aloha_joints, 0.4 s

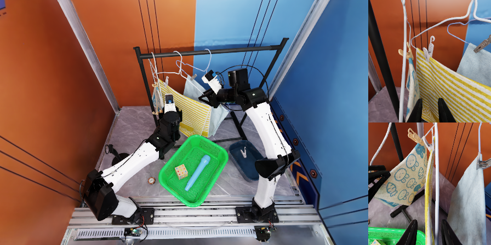R joints 22 111 137 -58 -30 -17, 423 -39 409, 51 73 -46, 83 -56 2, 30. L joints -41 83 71 11 -50 1, 400 121 380, 99 14 -1, 14 -99 -2, 21. Camera -129 54 877, 64 -1 -77, -1 -100 0
[-0.708, 1.444, 1.246, 0.187, -0.866, 0.014, 0.23, 0.390, 1.931, 2.383, -1.010, -0.522, -0.299, 0.32]

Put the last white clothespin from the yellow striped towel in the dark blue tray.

[-0.715, 1.440, 1.251, 0.156, -0.899, 0.021, 0.22, 0.397, 1.949, 2.365, -0.967, -0.492, -0.269, 0.00]
